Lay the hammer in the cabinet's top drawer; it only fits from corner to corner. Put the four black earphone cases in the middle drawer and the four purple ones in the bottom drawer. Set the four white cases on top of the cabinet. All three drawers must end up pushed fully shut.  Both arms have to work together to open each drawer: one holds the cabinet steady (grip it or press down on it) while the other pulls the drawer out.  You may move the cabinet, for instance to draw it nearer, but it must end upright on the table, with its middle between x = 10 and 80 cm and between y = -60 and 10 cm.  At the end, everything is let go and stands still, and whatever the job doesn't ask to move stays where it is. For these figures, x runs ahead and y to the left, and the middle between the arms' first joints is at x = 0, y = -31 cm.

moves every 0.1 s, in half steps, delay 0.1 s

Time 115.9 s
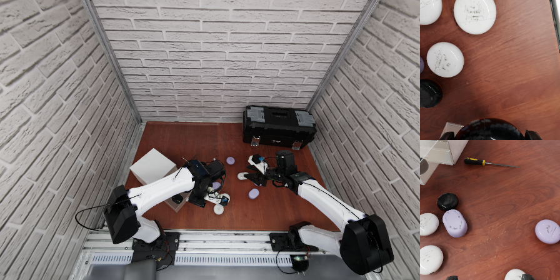C551 R548679347421550535542502591043 L496686318502600500463500407050

L425470550510528499490
L432488557517532496490
L455496538512528496490
L457502539517528496490
L454504544521528496490
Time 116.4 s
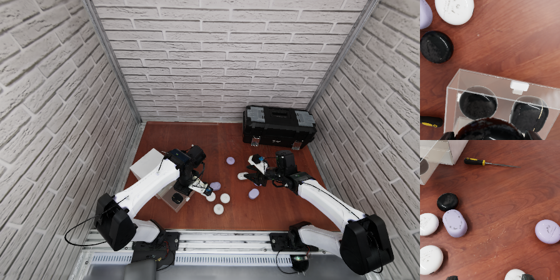C551 R548679347421550535542502591043 L483682328502600503456504410050

L439506557524528499490
L456498545520524498490
L464512543522524499490
L467526543521524501490
L460534541519520500490
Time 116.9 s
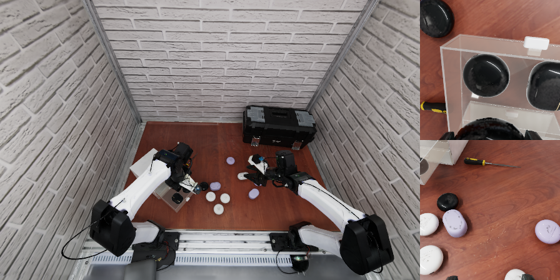C551 R548679347421550535542502591043 L473686335503599511446511416050

L472534542517516499490
L489528538515514498490
L500526531514512497490
L503522525511508497490
L501522522508504498490
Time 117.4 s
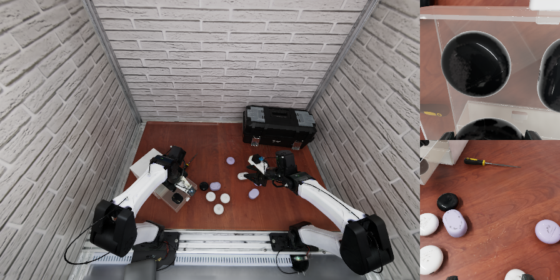C551 R548679347421550535542502591043 L468695339503599515441514421050

L502518520507504497490
L499516516507502497490
L499514516506502499490
L499514513
L499514513
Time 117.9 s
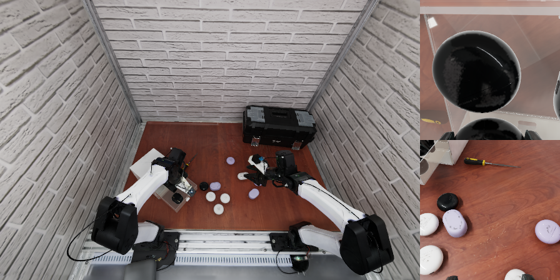C551 R548679347421550535542502591043 L468699341503598517440516421050

L498508511
L499502509
L499498509
L499498506
L499498506
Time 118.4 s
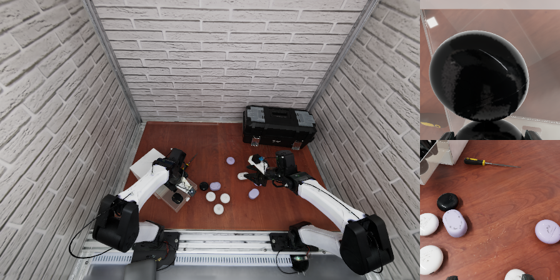C551 R548679347421550535542502591043 L468701342503598518440516422050

L498498503
L498498503
hold
hold
hold
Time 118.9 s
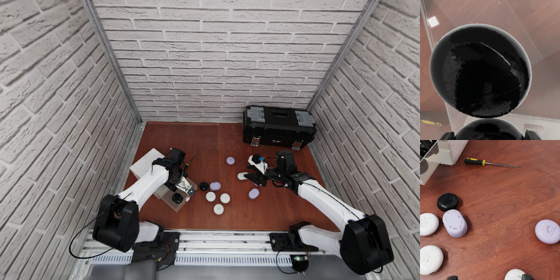C551 R548679347421550535542502591043 L467701342503598518440517422050

hold
L503500499499500497514
L503500499499500497508
L503500499499500497507
hold
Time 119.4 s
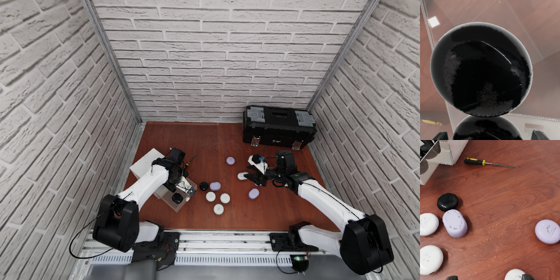C551 R548679347421550535542502591043 L467701342504598519440517422058

hold
hold
hold
L503464488
L507430476
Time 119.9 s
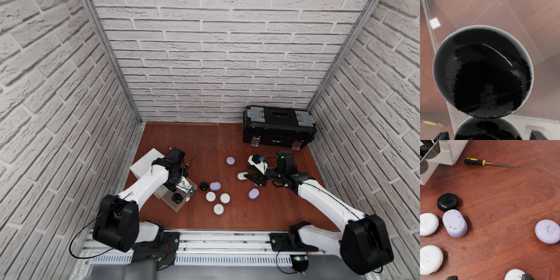C551 R548679347421550535542502591043 L468701342505598518440517422057

L518400474498492499500
L528386473498484496500
L538422481489470495500
L539460486479458496500
L544488494476448497500
